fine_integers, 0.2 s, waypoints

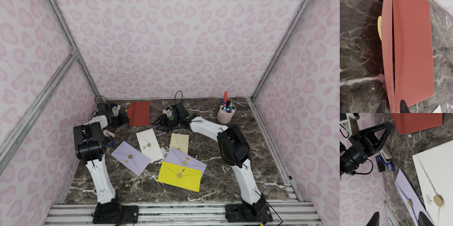R 416 135 125, 11 87 -48, -8 -48 -88, 41. L 523 332 40, 54 -48 -69, 2 -81 58, 17. Camera -114 55 890, 63 0 -77, -1 -100 0
41576,13503,12496,-20699,1479,-612,4120,52268,33247,4042,24392,2522,7086,1664

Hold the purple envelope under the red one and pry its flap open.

41617,13493,12238,-20707,1496,-584,4127,52648,33484,7580,24368,2301,7658,1794
